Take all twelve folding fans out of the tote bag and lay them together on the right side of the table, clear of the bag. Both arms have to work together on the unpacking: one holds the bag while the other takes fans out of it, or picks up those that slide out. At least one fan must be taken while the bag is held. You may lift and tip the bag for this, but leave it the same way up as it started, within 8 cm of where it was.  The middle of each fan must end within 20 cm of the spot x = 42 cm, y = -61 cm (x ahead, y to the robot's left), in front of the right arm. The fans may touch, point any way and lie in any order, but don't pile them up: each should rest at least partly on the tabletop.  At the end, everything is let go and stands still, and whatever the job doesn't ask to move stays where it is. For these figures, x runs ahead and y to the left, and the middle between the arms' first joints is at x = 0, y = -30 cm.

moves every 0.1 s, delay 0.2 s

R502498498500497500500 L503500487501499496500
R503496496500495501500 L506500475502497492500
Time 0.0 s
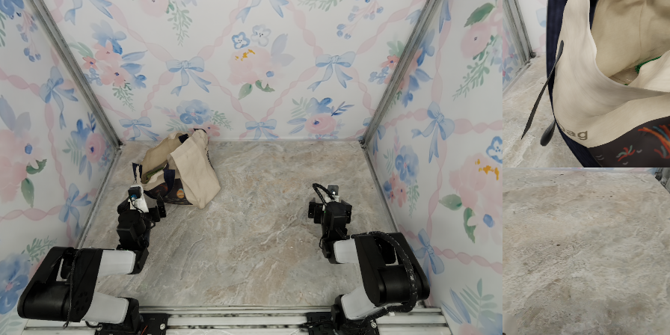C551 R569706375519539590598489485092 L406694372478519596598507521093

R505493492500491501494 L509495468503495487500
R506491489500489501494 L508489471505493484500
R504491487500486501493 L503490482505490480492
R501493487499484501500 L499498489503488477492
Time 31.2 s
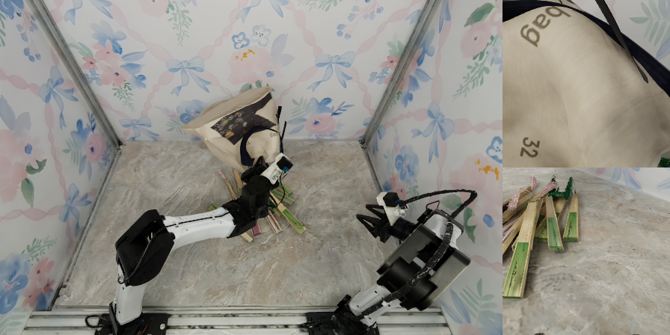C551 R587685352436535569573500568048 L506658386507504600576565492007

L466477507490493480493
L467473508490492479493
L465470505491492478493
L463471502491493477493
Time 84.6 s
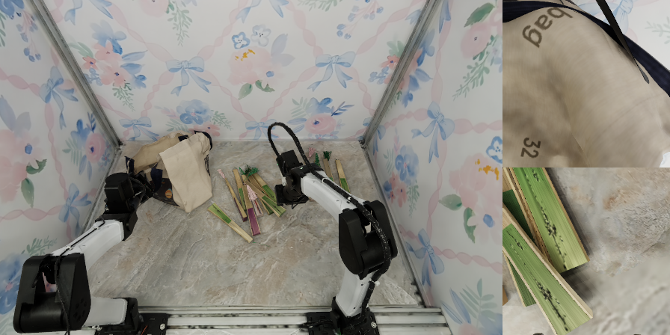C551 R529704373493596529599502515050 L405680387489533594452416524007

R473491468502499498500
R474492468502499498505
R477492470502499498505
R482493473
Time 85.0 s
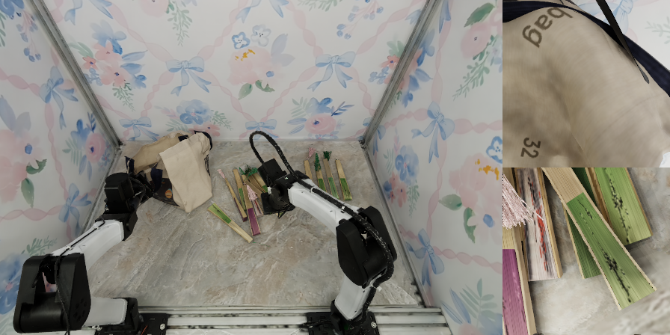C551 R516703364491595530598503519051 L405680387489533594452416524007

R487493477501500497500
R495494483501501497500
R498493486502501497500
R498492488502501498500
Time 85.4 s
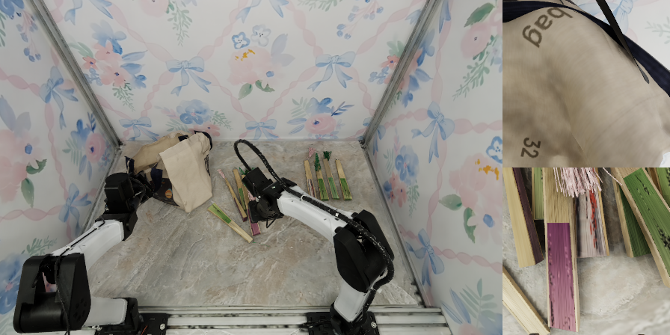C551 R507702357490595530597503522054 L405680387489533594452416524007

R497492488502500498500
R497492488
R498491490502500498500
R498491491503500498500
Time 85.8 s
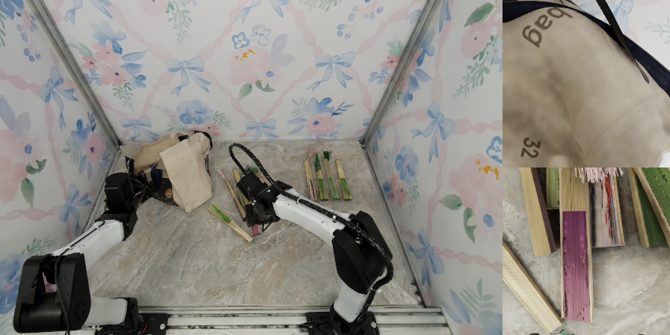C551 R505702355491595530597502522054 L405680387489533594452416524007

R498491492503500498500
R499490493503500498500
R501490495503500498500
R503490496
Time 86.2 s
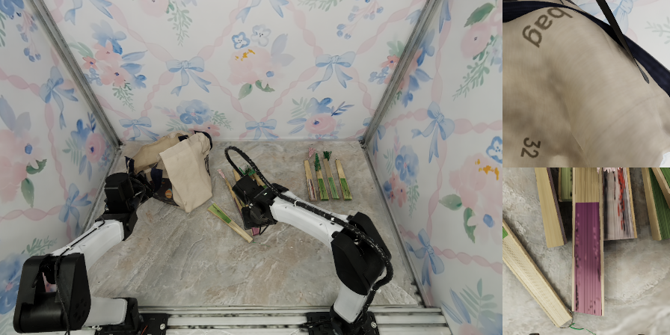C551 R503702352491595530597502523054 L405680387489533594452416524007

R504491497
R504491498
R504491498
R503491497
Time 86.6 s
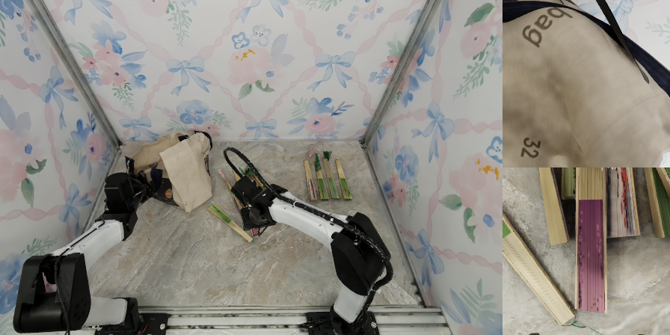C551 R502702352491595530597502523054 L405680387489533594452416524007

R503491498
R502492498
R502496500
hold
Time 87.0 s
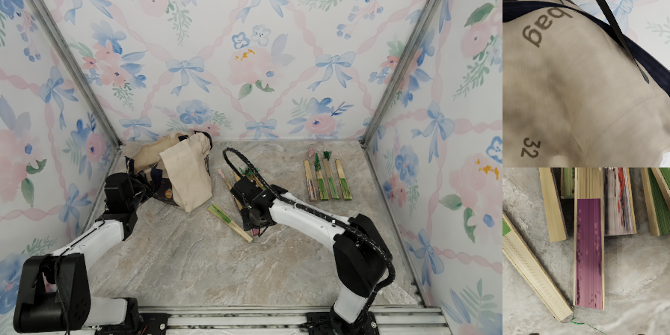C551 R503701351492595531597500523054 L405680387489533594452416524007

hold
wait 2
R497513509499499500496
R496525517
R494535524
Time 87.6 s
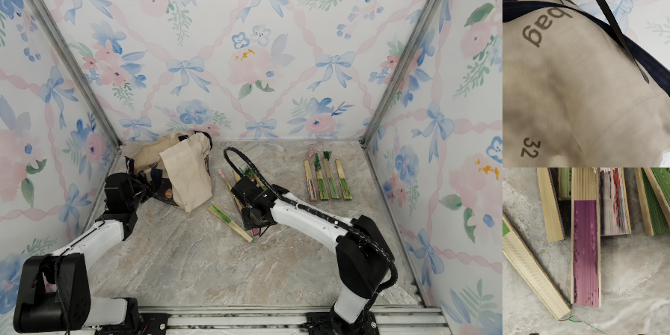C551 R503700351493594532597500523054 L405680387489533594452416524007

R494541522
R495538517
R495533510
R497529506
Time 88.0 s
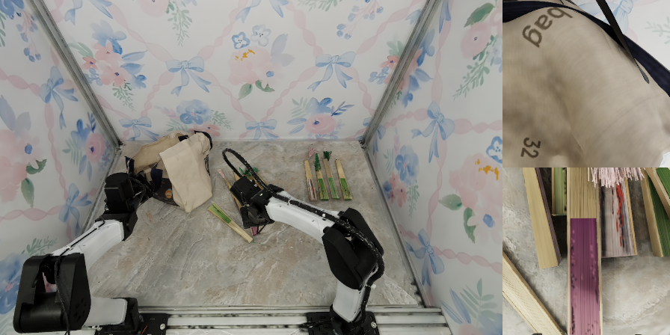C551 R502707356494594532597499522051 L405680387489533594452416524007

R499528503
R501528501
R502527500497499500500
R503527499497499500500
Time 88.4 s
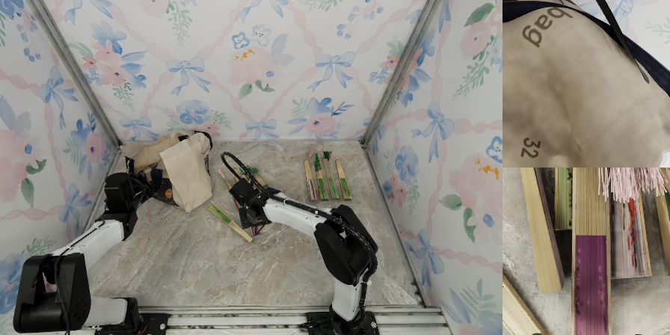C551 R500712359492594534597500523051 L405680387489533594452416524007

R502526499497499500500
R502526499497499500500
R502526499497498500500
R503524498496498500500
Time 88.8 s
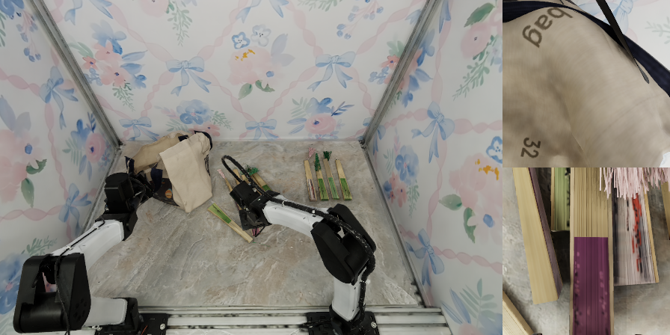C551 R500715359492594534597500523051 L405680387489533594452416524007

R503520498496499499500
R503518498496499499500
R503517497497499499500
R502516498497499499500
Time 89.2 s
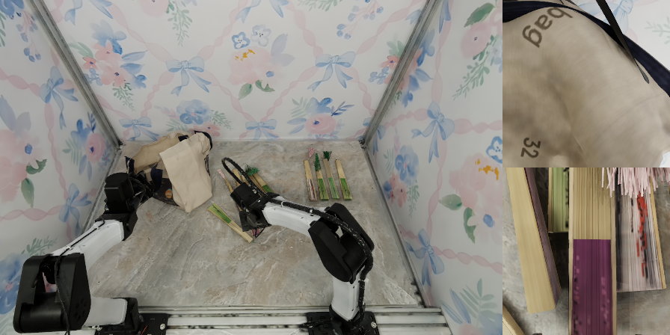C551 R500717359492594534597500523051 L405680387489533594452416524007

R503516498497499499500
R503514497497499499500
R503509497
R501503499
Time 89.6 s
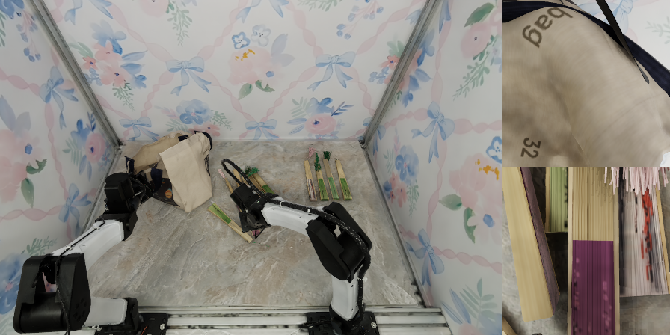C551 R501720359492594533597500523051 L405680387489533594452416524007

R499500500
hold
hold
hold
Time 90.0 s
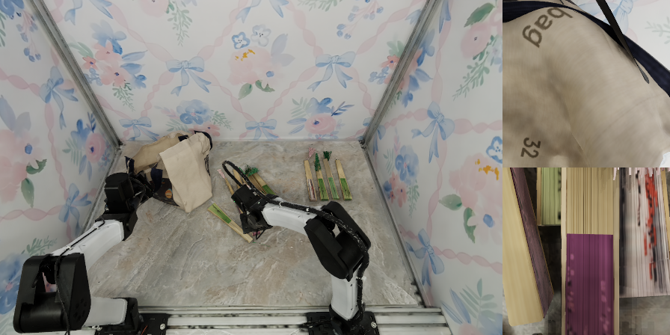C551 R501721358492594532597500524051 L405680387489533594452416524007

R500500500500500500460
R500500500500500500460
R500500500500500500469
R501500500500500500471
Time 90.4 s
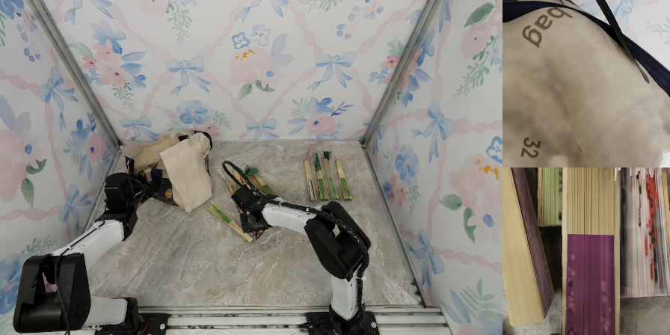C551 R501721358492594532597500524030 L405680387489533594452416524007

R501500500500500500471
R500500500500500500471
R500479500
R501459500
R508451506500501500490
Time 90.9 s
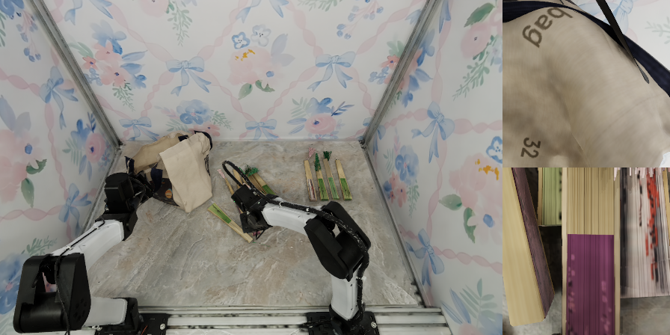C551 R501721358492594532597500524029 L405680387489533594452416524007

R514447514501502502490
R526460521501504502490
R534476523500504500490
R534487521500503500490
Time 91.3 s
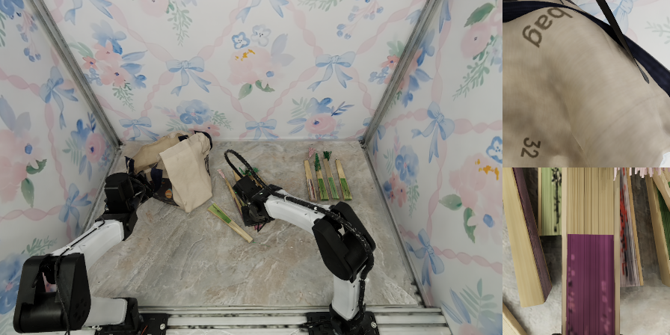C551 R504712361493595531598500522029 L405680387489533594452416524007

R532489523501502500490
R529489525501502501490
R527490526502502502490
R527491529502502502490
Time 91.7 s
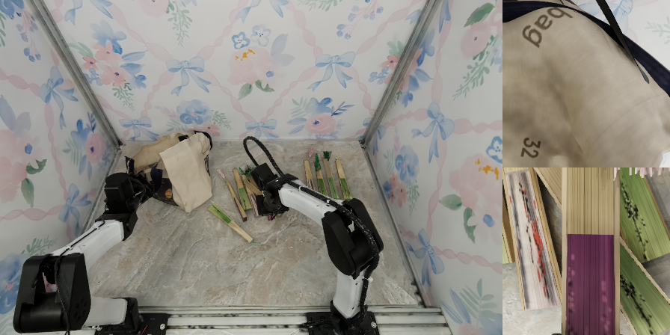C551 R516711369496595530599500515029 L405680387489533594452416524007

R527495529501502501490
R526496530501502501490
R527496530501502501490
R528495529501502501490
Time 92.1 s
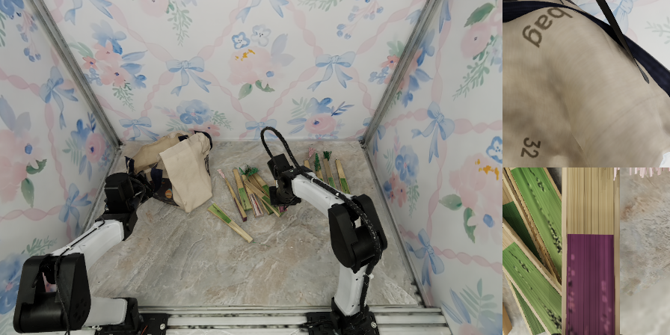C551 R528710377497595530600500510029 L405680387489533594452416524007

R528495528501502501490
R528500528500502500490
R526503526500502500490
R523505523500502500490
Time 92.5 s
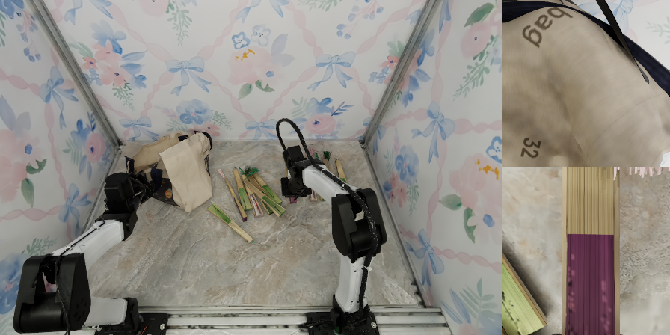C551 R538711387498595530600500504029 L405680387489533594452416524007

R516503517
R508504513
R502506511
R500507510
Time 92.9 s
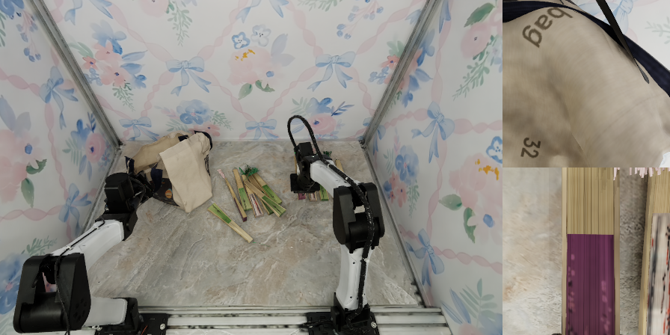C551 R547715392501596528600499500029 L405680387489533594452416524007

R500508510
R501507508
R500508505
R499509503
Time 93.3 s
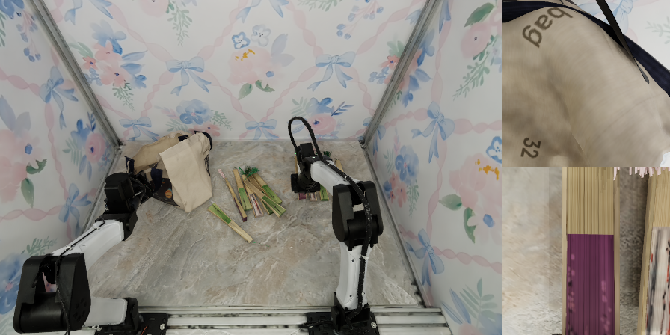C551 R548718394500596529600499501029 L405680387489533594452416524007

R498510502
R498510503
R498507503
R498504503
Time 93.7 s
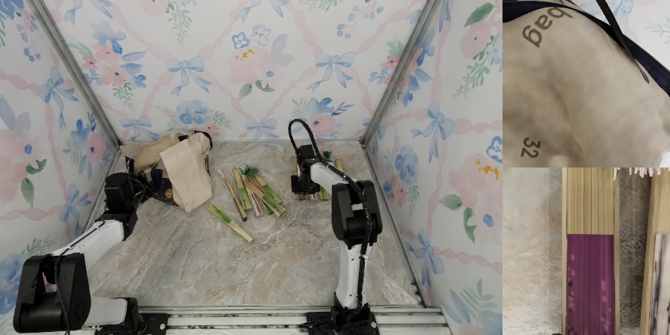C551 R548720395500596529600499501029 L405680387489533594452416524007

R498501503
R499502502
R499502501
R499502501
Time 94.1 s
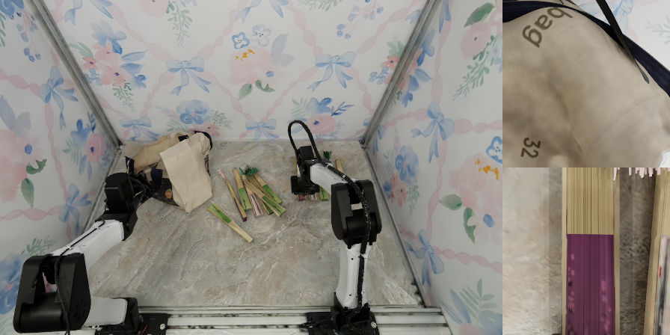C551 R548721395500595530600500501029 L405680387489533594452416524007

R499502501
R499502500
hold
hold
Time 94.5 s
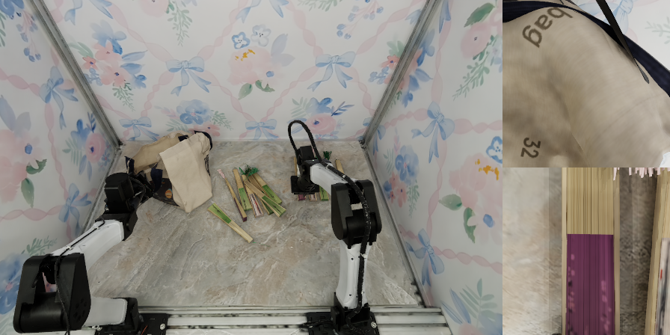C551 R548721395499595531600500502029 L405680387489533594452416524007

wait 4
R500502499499501500514
R500501500499501500512
R499482499499501500511
R499458499
R494447494501499501500
R489441490503497501500
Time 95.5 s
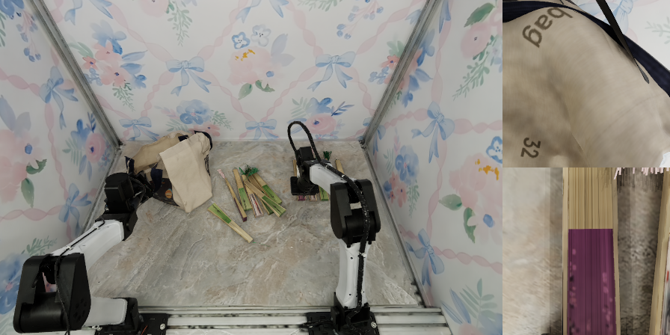C551 R548722395500596529600500502041 L405680387489533594452416524007

R486448483503489501500
R481454482504481501500
R476463477504475501507
R473471470503472501507
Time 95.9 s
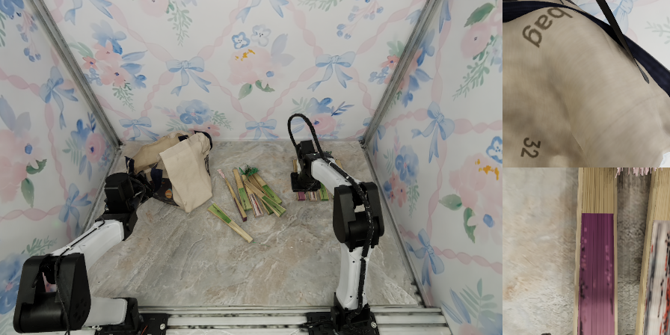C551 R546713393498596528600500506041 L405680387489533594452416524007

R470474466502470501507
R468472467504470501500
R477473478504478502500
R479474480504480502500
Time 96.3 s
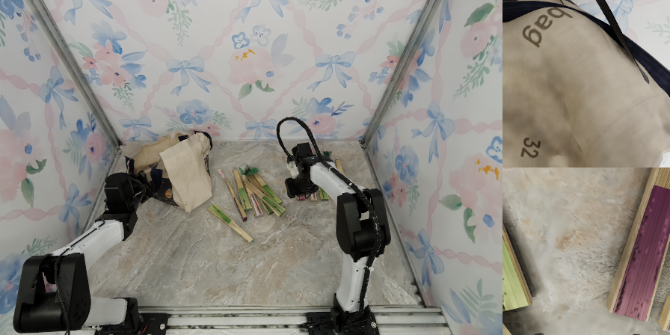C551 R539709384490596526595501531050 L405680387489533594452416524007

R482475482504481502500
R481477479504481501500
R484477482504485502500
R486477485504487502506
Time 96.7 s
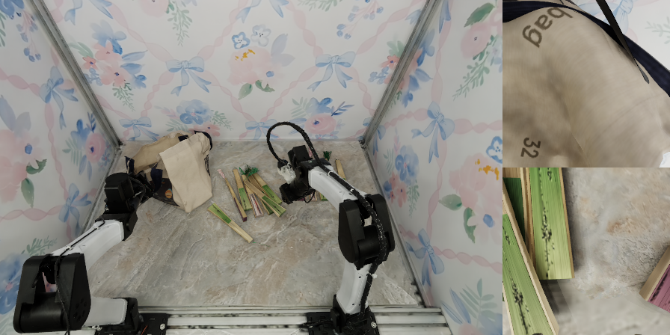C551 R534707378485596524587502549050 L405680387489533594452416524007

R489479487503489502506
R489480486503489501500
R488480486503490502500
R489480486503491502500
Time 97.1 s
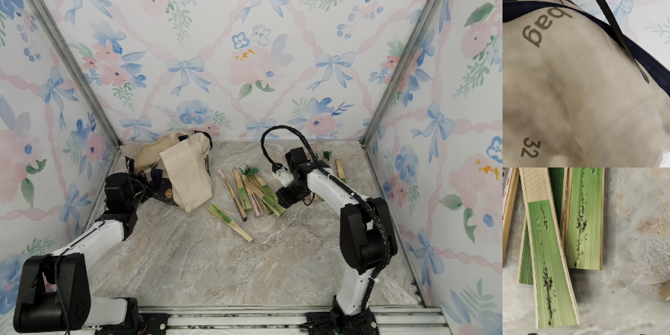C551 R530705375481595523581502558056 L405680387489533594452416524007

R490479487503491502500
R490479488503491502500
R491480489503492502500
R493481490503495502500
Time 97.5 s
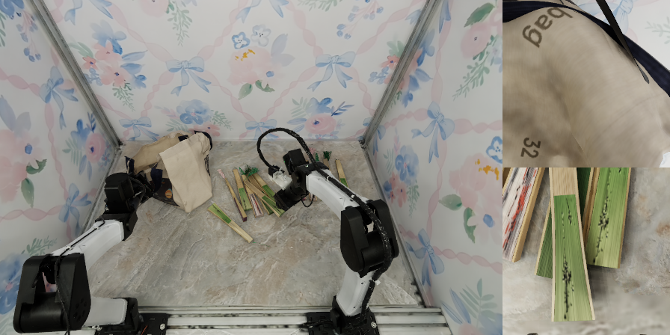C551 R528705372480595522576502564056 L405680387489533594452416524007

R495482492502496502500
R496482493503497502500
R496482494503498502500
R496482495503498502500
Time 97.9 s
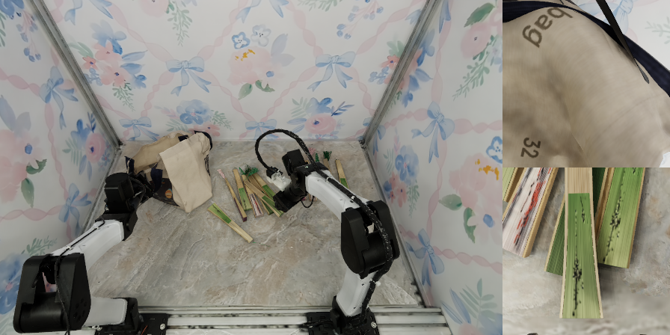C551 R527705371479595521574502567056 L405680387489533594452416524007

R496484496503498501500
R497490497
R499496499
hold
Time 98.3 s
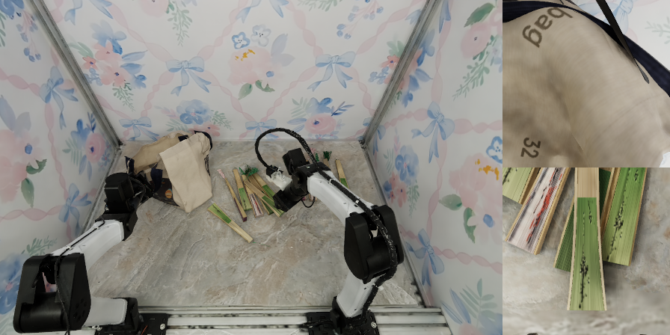C551 R526701370477594523573501568056 L405680387489533594452416524007

R500499502
R500499502
R500498503
R500499503
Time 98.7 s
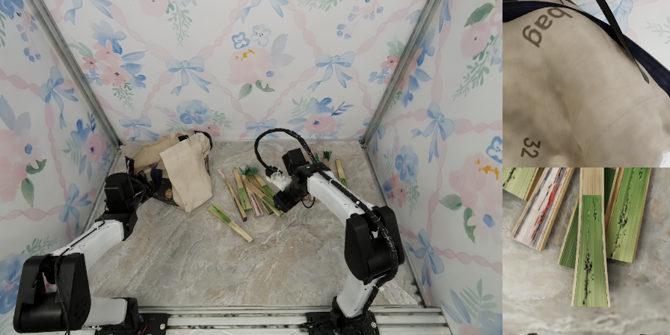C551 R526700369477595523572501569056 L405680387489533594452416524007

R500498503
R500499502
R500499502
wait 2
R496514505
R492527509
R489537512499501500500
R491545507
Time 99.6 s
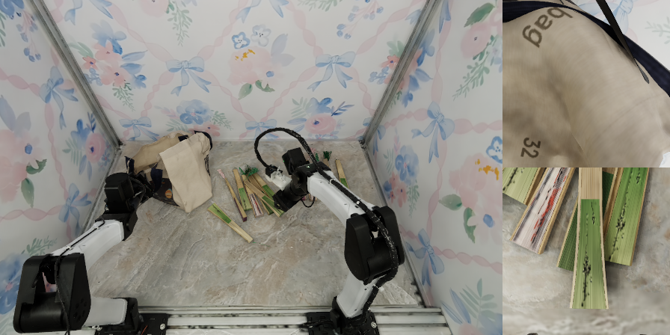C551 R526700370476594524572500569056 L405680387489533594452416524007

R496544502497502499500
R499536500
R499525501
R499523501
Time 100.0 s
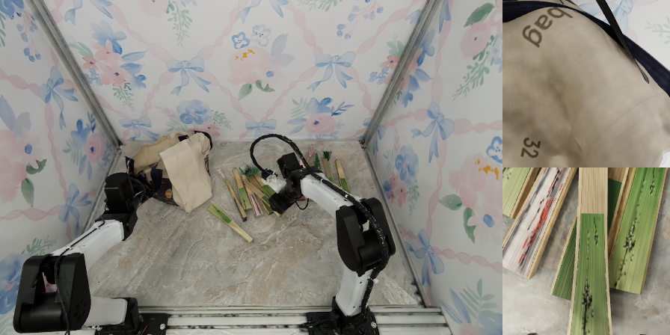C551 R523709373476594523572501570056 L405680387489533594452416524007

R500524499
R501526496497502499500
R502527495497502499500
R502526495497502499500
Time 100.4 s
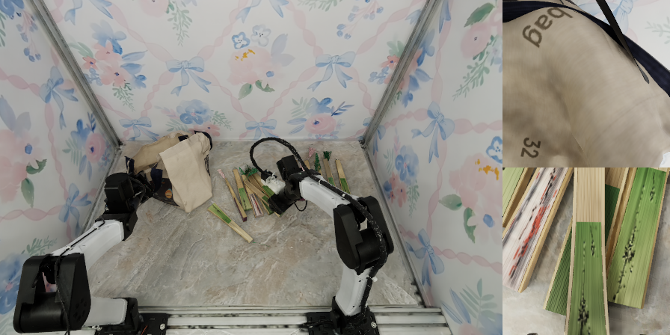C551 R522712374475593526572500569056 L405680387489533594452416524007

R502525495497502499500
R501524495497502499500
R502521495497502499500
R502519495497502499500
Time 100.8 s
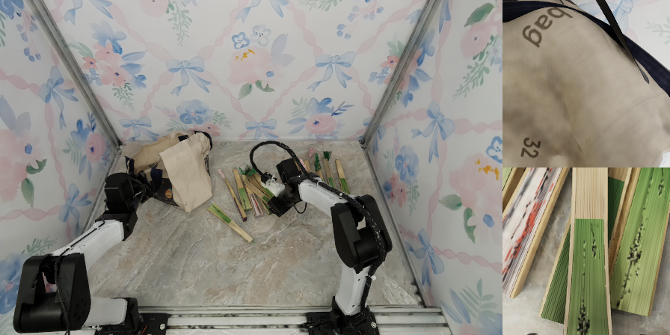C551 R522715374475593526572500569056 L405680387489533594452416524007

R502517495496501499500
R502517494496501498500
R502517493496501498500
R502516494496502499500
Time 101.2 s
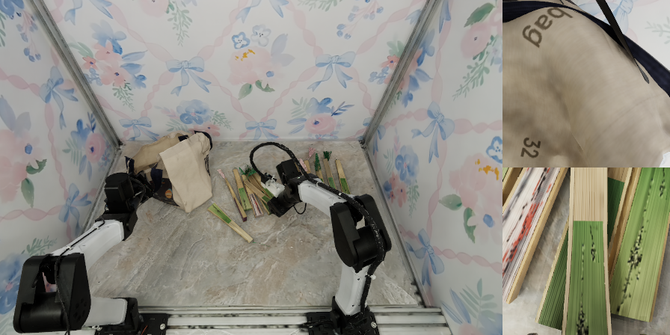C551 R522716374475593526572500569056 L405680387489533594452416524007

R502513494497501499500
R502509496
R501503498
R500500500
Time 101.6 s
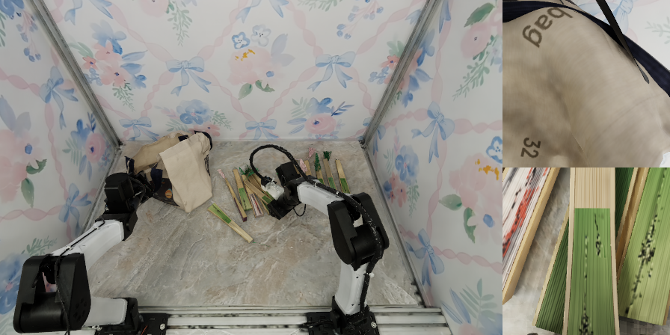C551 R523720373476594523572501569056 L405680387489533594452416524007

hold
hold
hold
R500500500500500499460
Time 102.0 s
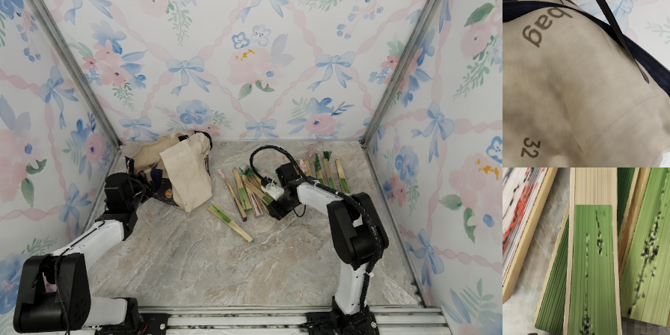C551 R523720373476594523573501569056 L405680387489533594452416524007

R500500500500500500460
R500499500500500500463
R500499500500500500466
R500499500500500500466
